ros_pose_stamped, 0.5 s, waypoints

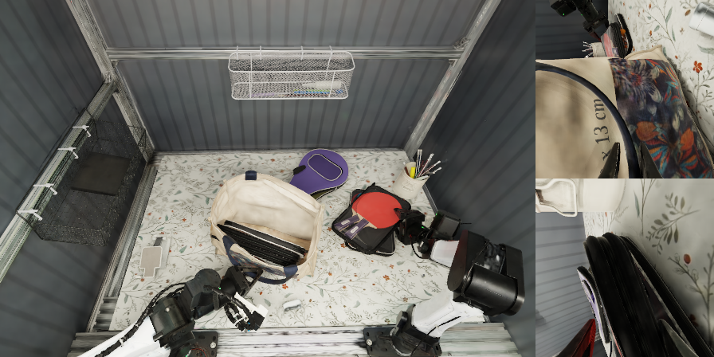R 367 -395 61, 84 18 -52, -51 -9 -86, 55. L 149 91 150, 53 -77 -36, -14 34 -93, 15. Camera -118 63 893, 63 -1 -78, -2 -100 -1
right_pose: {position: {x: 0.3666, y: -0.3954, z: 0.0606}, orientation: {x: -0.672, y: 0.554, z: -0.304, w: 0.387}}
right_gripper: {position: 0.0550}
left_pose: {position: {x: 0.1489, y: 0.0912, z: 0.1503}, orientation: {x: -0.213, y: 0.798, z: -0.532, w: 0.189}}
left_gripper: {position: 0.0154}

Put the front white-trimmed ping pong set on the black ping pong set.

right_pose: {position: {x: 0.3314, y: -0.3942, z: 0.1283}, orientation: {x: -0.766, y: 0.416, z: -0.308, w: 0.382}}
left_pose: {position: {x: 0.1487, y: 0.0910, z: 0.1501}, orientation: {x: -0.213, y: 0.798, z: -0.532, w: 0.189}}
left_gripper: {position: 0.0000}
